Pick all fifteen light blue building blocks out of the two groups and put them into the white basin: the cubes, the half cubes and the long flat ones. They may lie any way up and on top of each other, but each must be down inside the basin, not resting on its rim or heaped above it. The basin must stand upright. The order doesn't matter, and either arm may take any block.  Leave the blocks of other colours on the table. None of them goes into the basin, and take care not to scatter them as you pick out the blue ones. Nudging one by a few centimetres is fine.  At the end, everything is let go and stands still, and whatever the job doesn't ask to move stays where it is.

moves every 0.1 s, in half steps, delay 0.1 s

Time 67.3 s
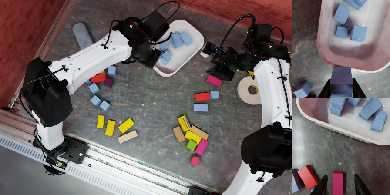C577 R566679317460589522539495592040 L515671330516596522582499443029

R517500419493460505500 L563478543520516491490
R515500424495464504500 L559480538518516491490
R513498431498466505500 L554478536518514491490
R515500431495468504500 L559478540517514489490
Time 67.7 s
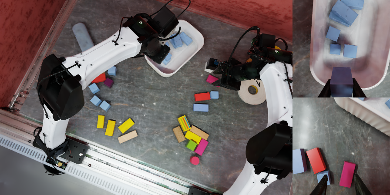C577 R570684308458590512522497598040 L523672335520595525577500437029

R514492444495478504500 L549480529514512491490
R511494453495482504500 L543480525514510491490
R506498457495486504500 L542478521514510491490
R506500457495488504500 L544476522513508489490
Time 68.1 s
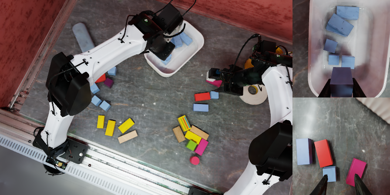C577 R572687303457590507512498599040 L527673338522594527574502433029

R507498461495492504500 L544474522511508490490
R508494469497494503500 L541476519511508490490
R507490474499494503500 L537476514510506492490
R508488476499494503500 L534480511510506492490
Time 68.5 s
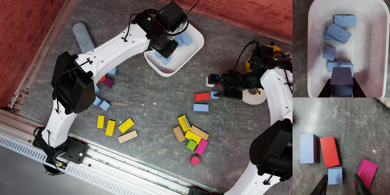C577 R573691300457590504509499600040 L530672340525592529572503431029

R507490474498494501500 L535478513509506490490
R508486476 L532480512508506493490
R504484477 L529478511507504491490
R503478480 L524476508507504491490
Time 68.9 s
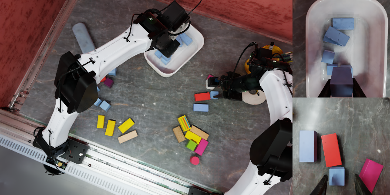C577 R574693299457590504507499600040 L532673341526592530571503430029

R504476482 L518478504506502493490
R503474480 L518478504506502493490
R503474480 L518478504506502493490
R501476480495500504500 L518478504506502493490
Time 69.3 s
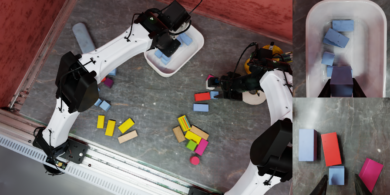C577 R574692299458591505506498600040 L532672341526592530571503429029

R498484482493500505500 L517482505504502494490
R495494487493500505500 L510488505502500495490
R493500494 L503494503
hold
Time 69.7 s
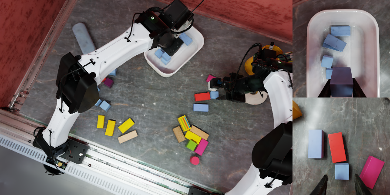C577 R574689296457590502506501600040 L535669342529590533570503429029

R497500503 L498504501
R498500505 L497504499
R498500505 L497504499
R498500507 L497504499
R499500504 L497504499
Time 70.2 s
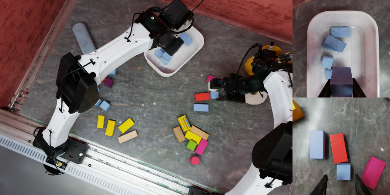C577 R574689296456590502506501600040 L535669342529590533570503429029

R499502504 L497504499
R499504503 L497504499
R501504502 L497504499
R501504502 L497504499
R504526501 L503526501488500490490
R509548501 L505550502477500477490
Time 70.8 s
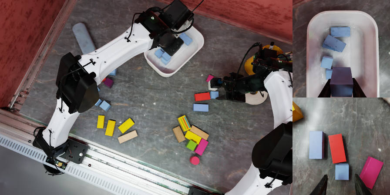C577 R574689296456590503506500600040 L535670342530590531570502429029

R508560499 L508570505473500474490
R506572493 L509578514476498475490
R504564492 L514566516486498480490
R502550495 L517560506493502486490
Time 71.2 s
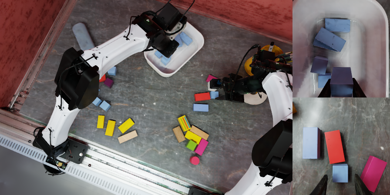C577 R575694297456590503507500600040 L534681343539590521570486430029

R503534497 L515538499497502492490
R502528493 L513514502500502494490
R500528489 L512498504
R500528487 L508496505
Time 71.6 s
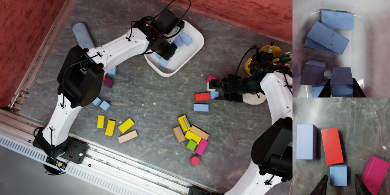C577 R575695298457590505507498600040 L535686342541589519570483430029

R500528487 L505498502
R500524489 L505498502
R501516496498498501479 L504500501499500498514
R501506497500498500479 L503500501499500498513
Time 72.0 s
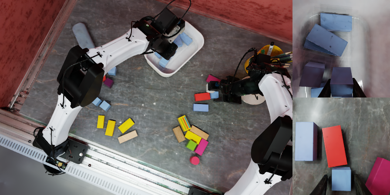C577 R575699296456590502506500600031 L536686342542589519569482430032

R500500500500500500488 L503500501500500500510
R500500500500500500492
R500500500500500500492
R500500500500500500492
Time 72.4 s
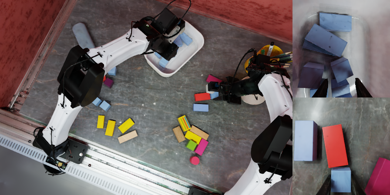C577 R575699296456590503506500600028 L536687342542589518569482430041

R501474502 L508454510
R500448506 L515414518
R500424506 L498404505501492502500
R499404509 L469422484498484505500
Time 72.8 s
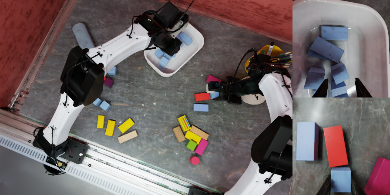C577 R575696297456590502506500600028 L540675347546586522569482430041

R489402506500504500490 L429462458492474514500
R482400504500506500490 L416458456494466513500
R467406514504512499490 L416436463503462508500
R456408525506516500490 L423422471510460503500
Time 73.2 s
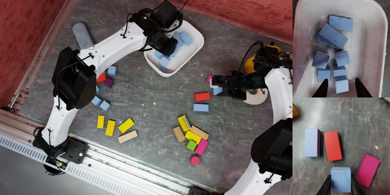C577 R575688299456590502509502600028 L529675340535591520579483441041

R441414537511520500490 L424430473512458504500
R434420546513522502490 L424444473512456504500
R434428552515526501490 L421462469510454505500
R438434559517528500490 L418470468508454505500
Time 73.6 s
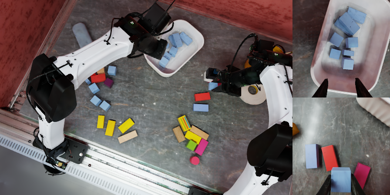C577 R566683303456590506516501599028 L518670335527592528589487457041

R440438563519528499490 L416472469511454507506
R438440563520528501490 L415472472511454507506
R438440563522528501490 L414476470511454507500
R439438565522530501490 L412480470511452507500
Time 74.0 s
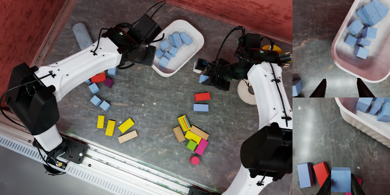C577 R557682310458590513528499596028 L505669330517593533597491476047

R441440564523530498490 L412486468511452507500
R442442564523530498490 L409488467511454507500
R444444563522530496490 L409490467512454509500
R445444565522530496490 L409492467512454509500
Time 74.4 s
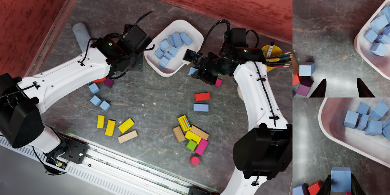C577 R547681317459589521538496592028 L493671325506593536600494497047

R446444567522532496490 L407494466510454509500
R447444571523532498490 L403498463509454512500
R447442575525532497490 L400500460509454512500
R446448579525532497490 L398502461509454514500
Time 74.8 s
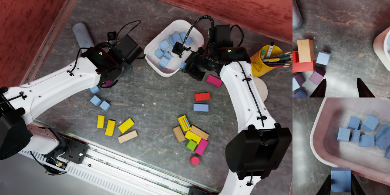C577 R538678323463588529549492587028 L481672321496592538598497518047

R445464578523532498490 L397508457507454514500
R446482573521532499490 L395514458507454514500
R463488556516526498490 L415508467507466512500
R467486555516524498490 L420512468507468512500
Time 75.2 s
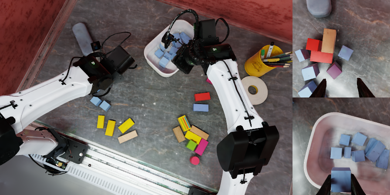C577 R530678330468587536558488581028 L469676314485592536593501537047

R470476558519522499490 L423512471508470510500
R467470561522522501490 L421516469507470512500
R470470552521516499490 L435508479508476510500
R472472546519516499490 L446508488508482510500
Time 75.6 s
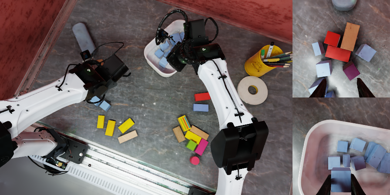C577 R527679333471587540563486576028 L462679311479592534589503546047

R476470545519514499490 L451510488508486510500
R479470546519514499490 L453512489508488510500
R478470544519512499490 L458510490507490508500
R478470540517512500490 L461506493507490508500
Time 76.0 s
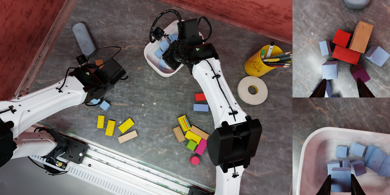C577 R524680336473587542567485573028 L458683309476591533585503552047

R480470537517510500490 L462502495507492508500
R480468537517510500490 L462502495507492508500
R480468537517510500490 L461504493508492510500
R481468537517508500490 L463502492506492511500
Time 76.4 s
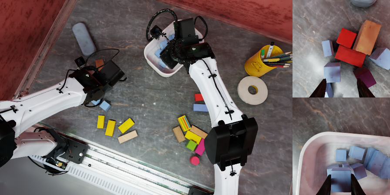C577 R522680338475586544569484571028 L457685308476591533584503554047

R484468531517508500490 L466498493505494509500
R487470528515506501490 L469494496505496509500
R489468528515506501490 L468494495506496511500
R489468528515506501490 L470492494506496511500
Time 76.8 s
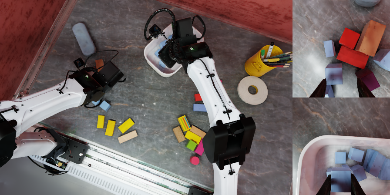C577 R522681338475586544569484570028 L456686308476591533583502555047

R489468528515504501490 L470492494506498511500
R488472526515504501490 L470492494503498509500
R492480518511502500490 L475492494503498509500
R497492510506502500490 L483494495502498506500
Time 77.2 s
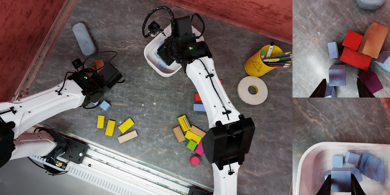C577 R520677341476583550570480568028 L454685308474590535583502556047

R501494504 L488498496
R503498501 L492500496
hold
hold
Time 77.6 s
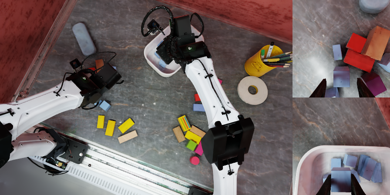C577 R520677342476583551571479567028 L452685308471589535582504557047

hold
hold
hold
hold
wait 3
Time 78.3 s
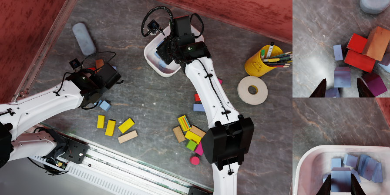C577 R520677342477583551571479567028 L452685308471589535582504557047

R500496500
R500494500
R500494500
R499508503495512508490 L501510502
R498522505487524517490 L499520504500502500500
R496534508481536524490 L499528504
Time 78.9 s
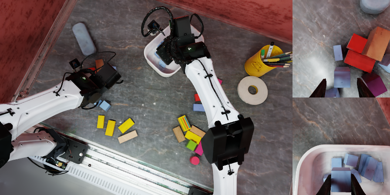C577 R520678342477583550574481565028 L452685308471589535582504557047

R493546511479542529490 L501534502
R491568512479536525490 L503534503
R491584512482528520490 L503534503
R491576512490516514490 L503526503
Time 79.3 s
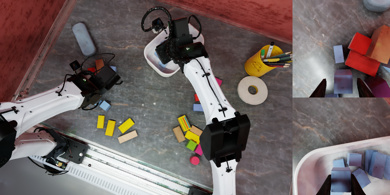C577 R520684343477585547586495551028 L452689308472589536582503557047

R493562511495510510490 L503520501
R494540507498504507490 L503516501
R494528507 L502514499
R495526504 L499514498495504504500
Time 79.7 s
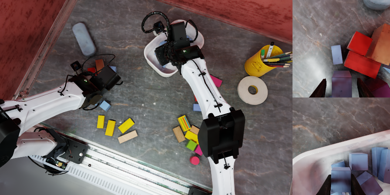C577 R519689344476585548588497548028 L452690308472589536582502557047

R496528499 L499512498495504504500
R496528499 L499514498495504504500
R495530498 L499510498
R497528497494500502515 L502506499498502501472
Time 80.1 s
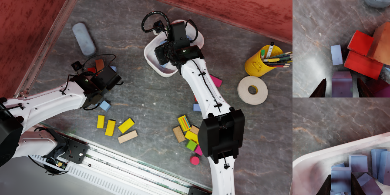C577 R519690344476584548588498548028 L452691308471589535582504556047

R499518498496500501515 L502502499500500500472
R498504501500500500512 L501502497500500500485
L499502498500500500490
L499502498500500500490
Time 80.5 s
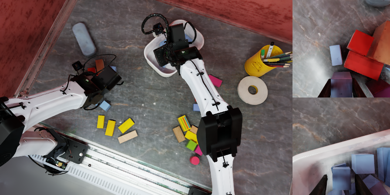C577 R519693344475585546588499548042 L452691308472589535583504556030

L499502498498500501490
R499466509 L500478500
R496432518 L502454499
R500414511500502500500 L505426502
R510412492497504499500 L511402507503502497490
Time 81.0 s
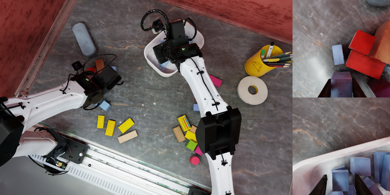C577 R517685348474583550588499548042 L452688308470589534583507556030

R525444459490508497500 L526400514504510494490
R534452443488512496500 L535410513501518496490
R540436441494514496508 L553432517499526498490
R542406451504516499508 L568444522501532496490
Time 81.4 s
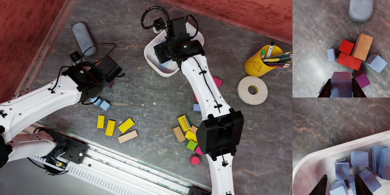C577 R520686340477588541589502545045 L457675312475589538585502552030

R544396458510518498511 L580460526501538496490
R546404462513518500508 L584472531501540496490
R550420462512520498512 L590476535502542493490
R553434459510520498508 L597476539503542490490
